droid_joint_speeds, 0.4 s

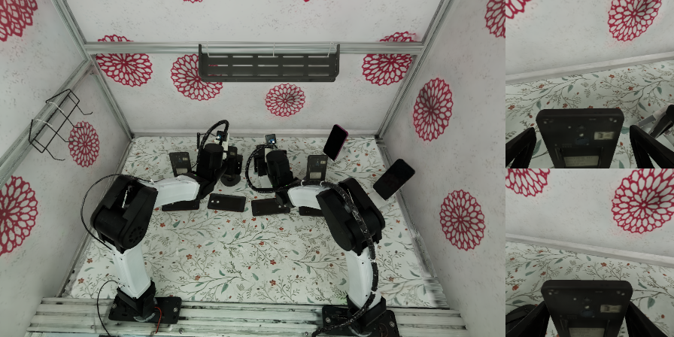R joints 33 118 69 30 16 6, 505 -30 150, 93 26 -28, 27 -96 -1, 70. L joints -26 108 62 21 -14 -5, 492 112 150, 90 -17 -41, -19 -98 -2, 93. Camera -148 -35 867, 63 5 -78, 6 -100 -2

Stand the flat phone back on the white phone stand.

[0.00, 0.00, 0.00, 0.00, 0.00, 0.00, 0.69, 0.00, 0.00, 0.00, 0.01, 0.01, 0.00, 0.00]
